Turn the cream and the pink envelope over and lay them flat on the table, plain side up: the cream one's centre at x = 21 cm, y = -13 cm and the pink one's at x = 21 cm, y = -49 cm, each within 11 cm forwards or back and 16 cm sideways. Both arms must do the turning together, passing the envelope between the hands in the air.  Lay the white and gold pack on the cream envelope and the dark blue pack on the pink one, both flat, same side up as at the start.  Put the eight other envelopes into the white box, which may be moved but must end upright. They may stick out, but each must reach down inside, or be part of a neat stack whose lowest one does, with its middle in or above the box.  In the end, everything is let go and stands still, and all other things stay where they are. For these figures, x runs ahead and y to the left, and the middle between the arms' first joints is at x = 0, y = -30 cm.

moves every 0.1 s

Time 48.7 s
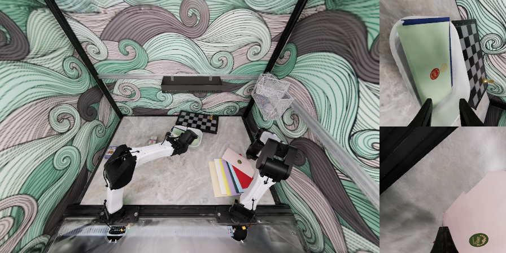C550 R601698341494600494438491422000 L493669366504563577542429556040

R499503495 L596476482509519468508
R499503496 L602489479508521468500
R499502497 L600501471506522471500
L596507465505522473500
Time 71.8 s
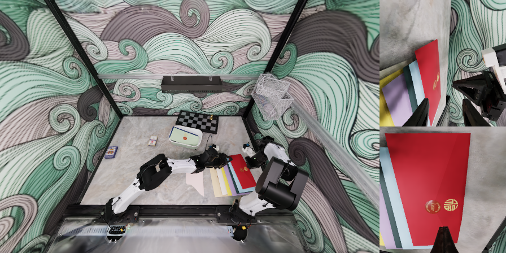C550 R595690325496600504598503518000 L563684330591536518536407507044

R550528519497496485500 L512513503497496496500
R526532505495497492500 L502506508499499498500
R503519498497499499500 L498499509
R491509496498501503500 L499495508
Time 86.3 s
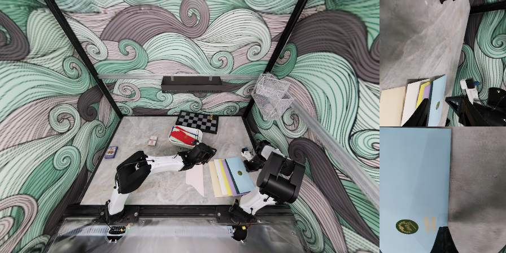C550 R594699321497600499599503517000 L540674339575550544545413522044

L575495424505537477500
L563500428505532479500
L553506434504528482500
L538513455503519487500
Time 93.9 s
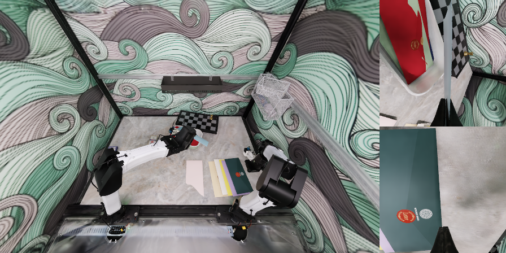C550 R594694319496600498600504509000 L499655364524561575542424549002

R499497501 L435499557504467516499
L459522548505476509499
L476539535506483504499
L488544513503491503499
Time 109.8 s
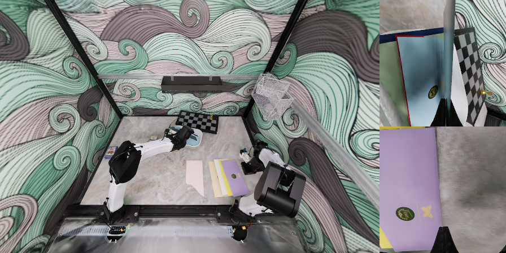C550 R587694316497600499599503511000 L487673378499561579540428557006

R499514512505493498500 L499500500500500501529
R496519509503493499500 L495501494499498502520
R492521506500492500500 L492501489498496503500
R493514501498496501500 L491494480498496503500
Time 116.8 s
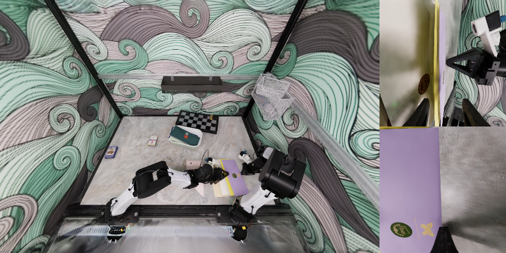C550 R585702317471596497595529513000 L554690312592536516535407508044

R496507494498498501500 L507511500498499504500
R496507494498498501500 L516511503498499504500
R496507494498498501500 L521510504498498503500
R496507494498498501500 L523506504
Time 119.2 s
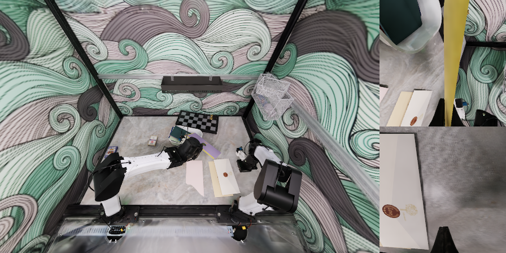C550 R578694318495600497599505510000 L515659348550555567541417538004

R471501492502503498500 L404485551498463525497
R491499497502504500500 L411488556499464524497
R497499499501503500500 L418489560500464522497
R499499499 L445499564504470513497
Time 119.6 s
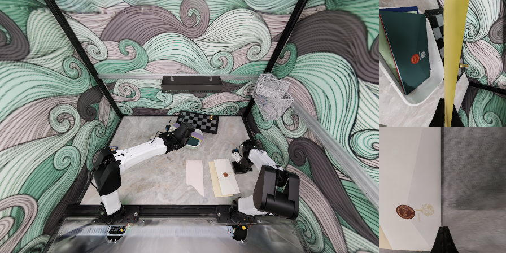C550 R574695317496600498600504508000 L494651369515559579538423551004

R499498500 L465512563507476506497
R499498500 L480537536503487505497
R499498500 L488550514500495505497
R499498500 L491545500498498504497
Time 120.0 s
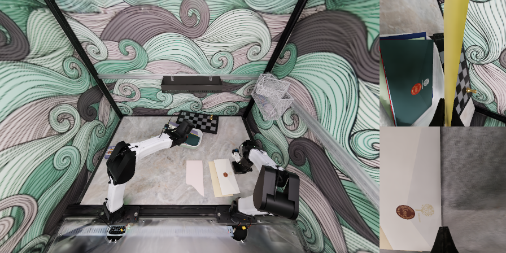C550 R574695317496600498600504507000 L489664380500559581536425555004

R499498500 L490538497498499504497
R500498501 L495525497499500503497
L498516495498502503497
L498508497499502503497
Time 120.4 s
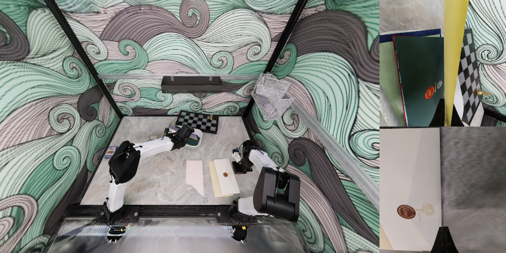C550 R574695317496600499600504507000 L488671379499561579538427557004

L497505498499501503497
L497506498499501502497
L497506498499501502497
L497506498499501502497
L496506497498501503497
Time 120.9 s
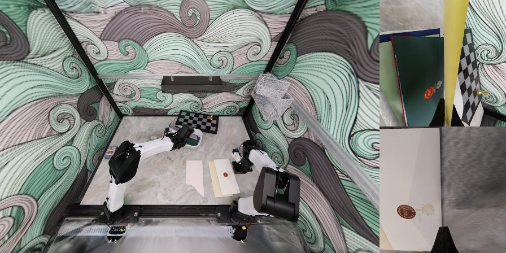C550 R574695317496600499600504507000 L488671379499561580538427556004

L496506497498501503497
L497504498
L497503498
L498502499
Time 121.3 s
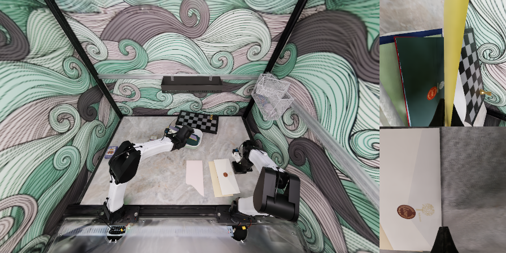C550 R574695317496600499600504507000 L488672378499561579540428557004

hold
hold
hold
hold
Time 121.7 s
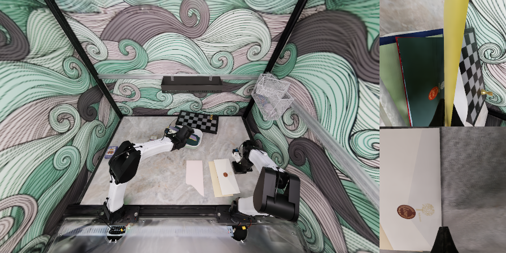C550 R574695317496600499600504507000 L487672378498562579540428557004

hold
hold
hold
R498507506503502499500 L501499500501500499527
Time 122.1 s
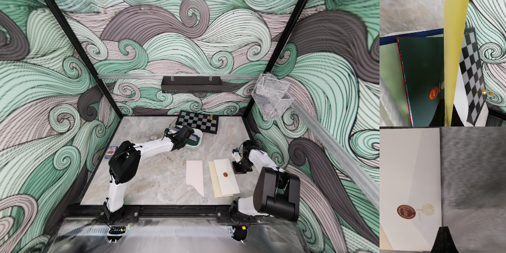C550 R574695317496600499600504507000 L487673378498562578541429557007

R497513513505503499500 L500499500501500499527
R494519508503502499500 L496499495500498501520
R493522501499502500500 L492497490500496502500
R496515495497501501500 L491489482500495503500
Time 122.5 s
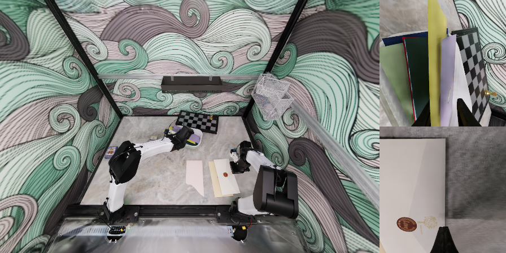C550 R572699319497600502600503507000 L486675377497563577541431559030

R500507493496500501500 L490482475500495503500
R501502494 L510469468499503495500
R501502495 L527458464498510487500
R500502495 L557456468502523479514
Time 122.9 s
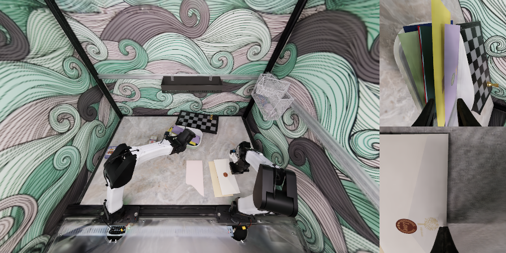C550 R572699319497600501600503507000 L490670368503566575543431559033

R501502495 L581461471505533474514
R501502495 L592489464504541474508
R501502495 L595509456502546475500
R500502495 L589513442503549475500
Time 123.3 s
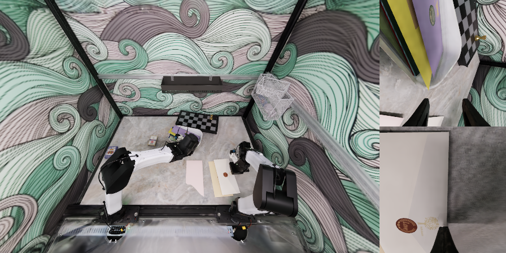C550 R572699318497600501600503507000 L511671355543562566546423543044

R500502496 L587509433504552474500
R500502497 L577500420507554472500
R500501498 L569490412509556470500
L551489411510551472500
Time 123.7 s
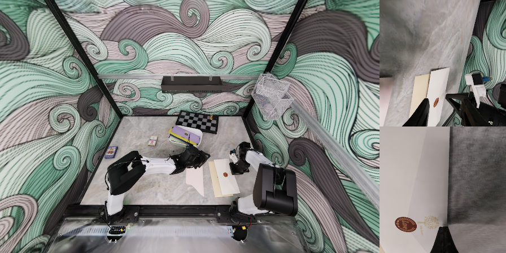C550 R572700317496600499600504507000 L529680332580550533546414521044

L538489414510546474500
L525500435508533481500
L518510456506522486500
L512509484503509492500
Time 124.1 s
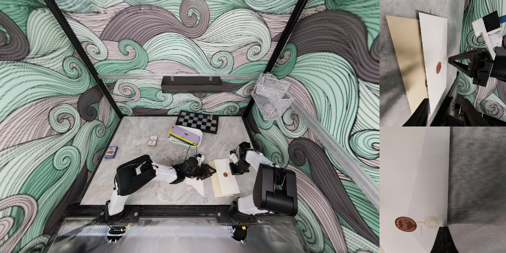C550 R572700317496600499600504507000 L535687314592539507539408506044

L507505502501501495500
L506495507501498495500
L507489506502499495500
L507488504501499495500
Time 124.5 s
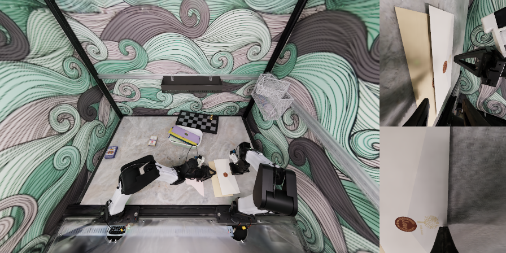C550 R572700317496600499600504507000 L535690314592540507539408506044

L507489503501500495500
L507489503501500495500
L507489503501500495500
L506490503501500495500
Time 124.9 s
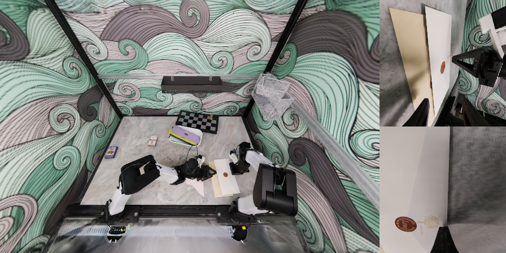C550 R572700317496600499600504507000 L536689314592538507538407506044

L505492502501499496500
L503495501
L501498501
hold
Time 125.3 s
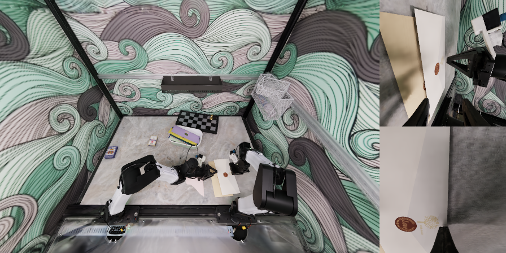C550 R572700317496600499600504507000 L537687314593535507535406505044

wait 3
R503501501 L501502500
R505503502500501500500 L502503500
R504506501 L504505501
R501508501 L506506502
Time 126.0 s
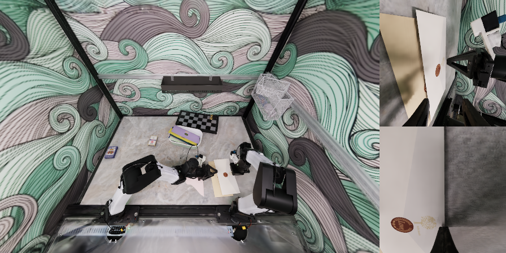C550 R573701317496600498600504506000 L537688315593535508535406505044

R498510501 L508506502
R497511501502499500500 L508505501500501500500
R495508500502498504500 L508505500
R492508496500497509500 L508505498
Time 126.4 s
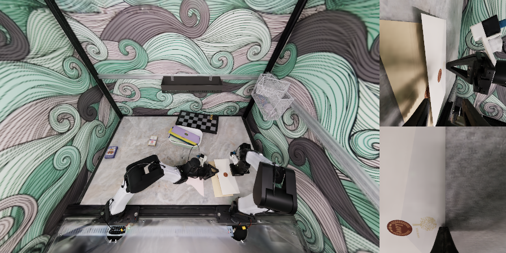C550 R572702316495600498600505506000 L540690316593535508534406505044

R491508497499497512500 L506505497
R491507497499497515500 L504505496
R492507499499497515500 L502503496
R493507499499498515500 L502501496
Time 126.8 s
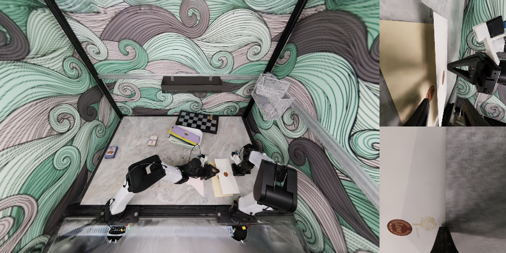C550 R572702316484599499599516506000 L541691316593535508535406505044

R495507500498499513500 L501500496
R498507500498500511500 L501500496
R498507500499499507500 L501501497
R498507500499498504500 L500501498
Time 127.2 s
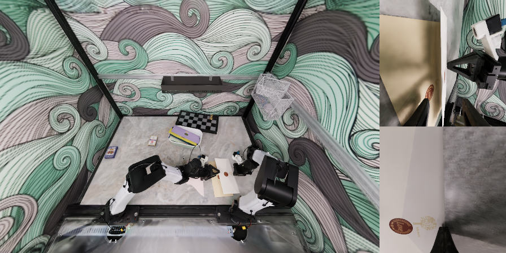C550 R572702316474597498597526504000 L541691316593535507535406505044

R498507500
R498507500
R498507500
R498507500
R498507500
R498507500
R498507500
R498508500
R498507500
R498507500
R498507500
R499507500 L503506501499499503500
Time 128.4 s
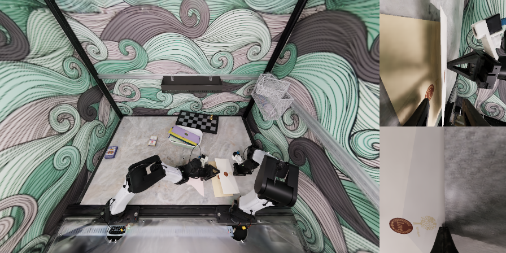C550 R572702316474597498596526505000 L541691316593535507535406505044

R498507500 L507511501498497505500
R498507500 L517510502498497505500
R498507500 L523508502498498504500
R498507500 L526503503498499502500
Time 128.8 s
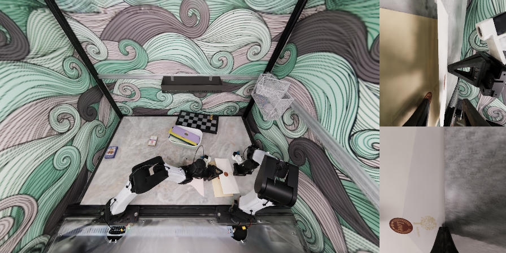C550 R572702316474597498596526505000 L546692316593537508537407506044

R498507500 L524501504499499501500
R501504495497499499500 L516501504499498501460
R504501490494499497500 L509502502499498501460
R507494489494497497500 L503502501500499501477
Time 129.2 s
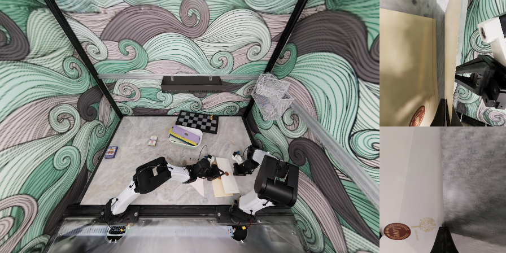C550 R572702316474597497597526505000 L552693316592538508538408506002

R510488487493495496500 L504496502
R515476490495496496500 L505484502501500494500
R521466497498497495500 L505473501502502489500
R523464505502499494500 L498458499503504482499
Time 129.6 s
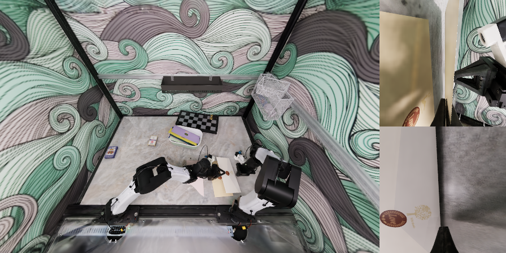C550 R577697314477597492597523506000 L553691316594534508534406506002

R521466509504499493500 L490445498505506477499
R502475509503505501500 L476444499519511479499
R485482509502512509500 L469436504535514481499
R466482511496524518540 L458428520552514481499
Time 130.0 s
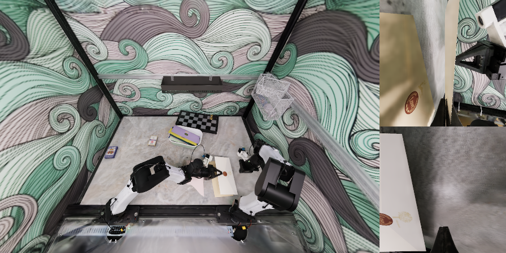C550 R579691316478597495597522504000 L547688314597525502525403496002

R453479515491534525540 L451427529562514482499
R444472520484542529534 L444435529567513484499
R438467523478547533509 L440444525570512486499
R437461523471548534505 L439451516571512488499
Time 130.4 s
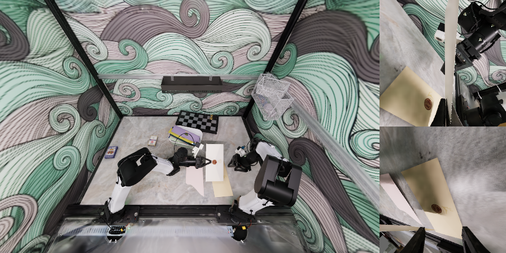C550 R562685321451587497581545464047 L528673328599511502510422438002

R438456522466548534500 L439453509572511489499
R441452521460546534500 L439456504571510490499
R443450519456543534500 L439458501570508490499
R448448518452540534500 L447465500557506492499
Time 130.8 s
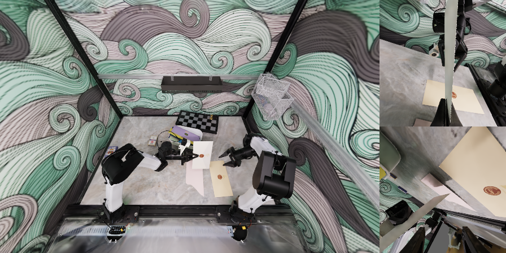C550 R545674327425566497543544421047 L509664333600504500501471404002

R451446517449537533500 L455472499545504494499
R456447516449531531500 L475482499527502497499
R459449515451526529500 L489490500513500499499
R472464512465517520500 L497492499506499499499
